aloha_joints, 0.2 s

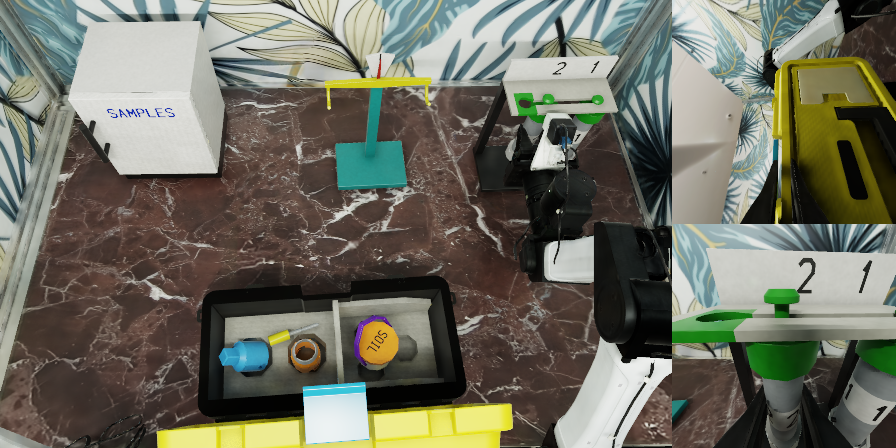R joints -5 118 48 69 -4 0, 528 -337 134, 100 -2 -2, -2 -100 1, 32. L joints -119 63 22 59 -67 116, 13 2 280, 62 -78 10, 18 1 -98, 12. Camera -3 -2 843, 45 0 -89, -1 -100 0
[-2.081, 1.096, 0.385, 1.033, -1.170, 2.031, 0.13, -0.079, 2.055, 0.846, 1.207, -0.061, -0.006, 0.33]

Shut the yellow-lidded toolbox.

[-2.081, 1.096, 0.385, 1.033, -1.170, 2.030, 0.04, -0.116, 2.063, 0.863, 1.180, -0.063, 0.001, 0.16]
